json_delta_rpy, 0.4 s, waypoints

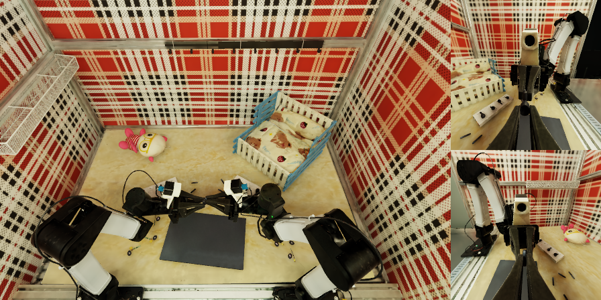R 235 -8 213, 9 99 5, 100 -9 0, 4. L 236 25 197, 2 -100 10, -100 -2 2, 14. Camera -118 -56 885, 64 0 -77, 0 -100 0

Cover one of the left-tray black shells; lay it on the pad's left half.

{"right": {"position": {"x": -2.6, "y": 2.8, "z": -0.7}, "rotation": {"roll": -0.4, "pitch": -0.2, "yaw": 1.0}, "grip": 0.24}, "left": {"position": {"x": -2.7, "y": -1.2, "z": 2.0}, "rotation": {"roll": -0.1, "pitch": -0.5, "yaw": -0.4}, "grip": 0.10}}
